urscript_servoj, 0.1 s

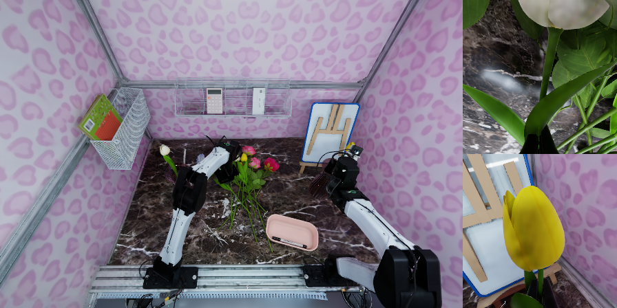R joints -1 69 42 11 29 14, 377 -392 251, 82 -51 -25, -54 -84 -7, 3. L joints -27 135 117 -73 1 -51, 398 92 47, -4 0 -100, 39 -92 -2, 3. Camera -103 68 885, 63 0 -77, -1 -100 -1
servoj([-0.0221, 1.2008, 0.7261, 0.1860, 0.5129, 0.2365]) # right
rq_move(247) # right
servoj([-0.4772, 2.3588, 2.0345, -1.2724, 0.0157, -0.8851]) # left
rq_move(247) # left

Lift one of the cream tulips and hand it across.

rq_move(255) # right
servoj([-0.4726, 2.3221, 2.0294, -1.2855, 0.0084, -0.8977]) # left
rq_move(255) # left
